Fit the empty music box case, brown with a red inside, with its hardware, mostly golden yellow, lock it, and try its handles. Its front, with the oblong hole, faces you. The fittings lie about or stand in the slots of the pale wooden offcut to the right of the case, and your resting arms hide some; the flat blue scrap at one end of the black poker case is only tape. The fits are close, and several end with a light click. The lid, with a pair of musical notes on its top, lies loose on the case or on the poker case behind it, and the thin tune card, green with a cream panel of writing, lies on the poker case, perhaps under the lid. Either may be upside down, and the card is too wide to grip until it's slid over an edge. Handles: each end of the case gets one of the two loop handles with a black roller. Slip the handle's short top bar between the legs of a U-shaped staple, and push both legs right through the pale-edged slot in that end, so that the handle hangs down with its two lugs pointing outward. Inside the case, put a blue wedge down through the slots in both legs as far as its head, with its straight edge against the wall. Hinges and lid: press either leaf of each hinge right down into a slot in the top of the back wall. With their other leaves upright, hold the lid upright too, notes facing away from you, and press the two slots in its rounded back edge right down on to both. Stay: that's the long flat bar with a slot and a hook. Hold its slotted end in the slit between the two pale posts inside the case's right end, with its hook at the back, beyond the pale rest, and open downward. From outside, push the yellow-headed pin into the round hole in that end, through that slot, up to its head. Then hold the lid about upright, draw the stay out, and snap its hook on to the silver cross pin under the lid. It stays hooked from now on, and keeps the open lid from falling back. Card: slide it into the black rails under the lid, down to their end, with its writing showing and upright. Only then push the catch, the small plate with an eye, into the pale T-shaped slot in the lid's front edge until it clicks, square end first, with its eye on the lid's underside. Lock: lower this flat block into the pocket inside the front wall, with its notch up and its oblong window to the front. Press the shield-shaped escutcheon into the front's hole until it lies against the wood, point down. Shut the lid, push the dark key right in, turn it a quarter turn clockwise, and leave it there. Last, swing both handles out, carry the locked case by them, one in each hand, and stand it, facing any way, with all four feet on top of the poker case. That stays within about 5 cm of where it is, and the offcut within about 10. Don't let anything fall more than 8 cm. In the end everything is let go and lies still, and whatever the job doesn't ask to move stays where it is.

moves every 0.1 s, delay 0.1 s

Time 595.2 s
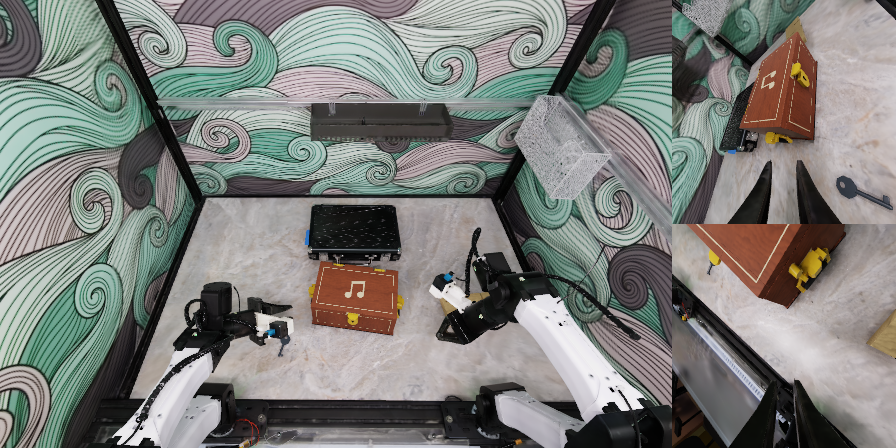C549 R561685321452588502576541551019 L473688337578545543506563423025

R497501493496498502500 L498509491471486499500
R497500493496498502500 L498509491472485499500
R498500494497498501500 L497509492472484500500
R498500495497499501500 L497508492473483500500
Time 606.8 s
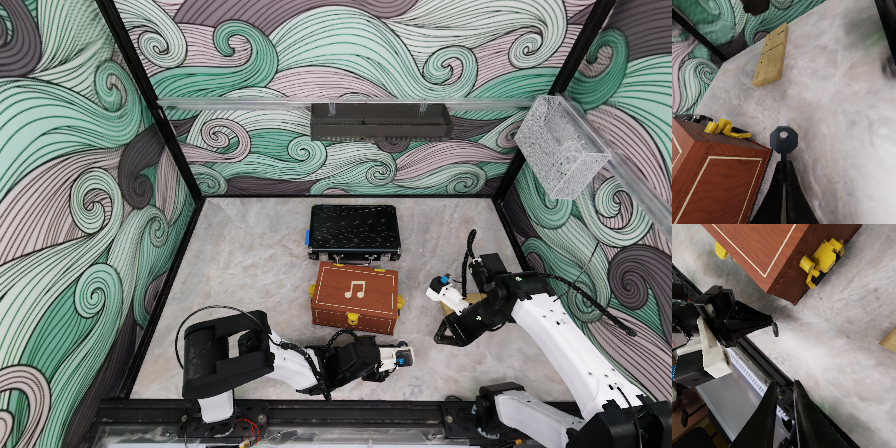C549 R559685319450587498574543552019 L538706322573551545518550415004

R496515498 L525487497515512490496
R496515498 L522487498514512490496
R497512499 L519487499512509491496
R497512498 L516486498512509490496
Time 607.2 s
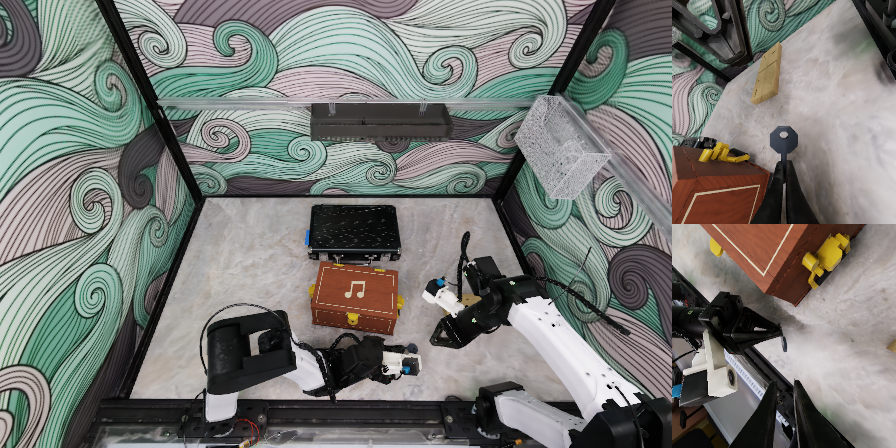C549 R558688319450587498574543552019 L544706321579543543511559420004

R497513498 L514487498512509490496
R497514497 L512489497512510490496
R497514498 L510490498512509491496
R498511498 L506491499509507492496
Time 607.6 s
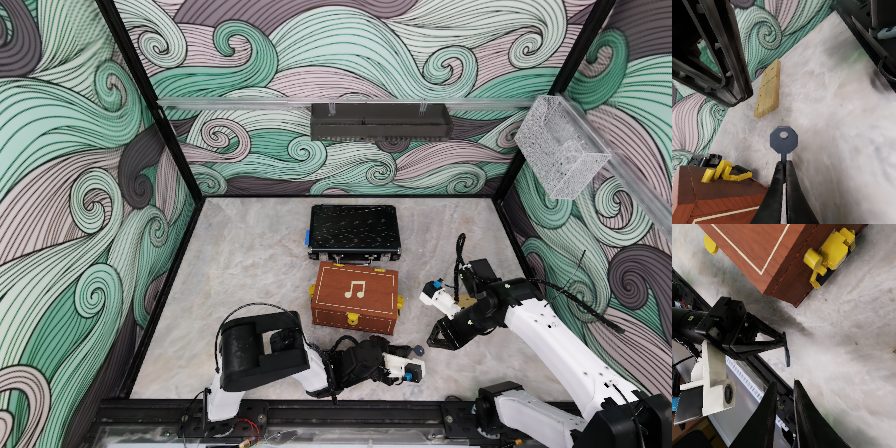C549 R556690319450587498574544552019 L547705320585535540508566425004

R499508498 L504491500506505494496
R500507498 L502492500504503495496
R501507497 L500495500502502496496
R501507497 L500496500502502496496
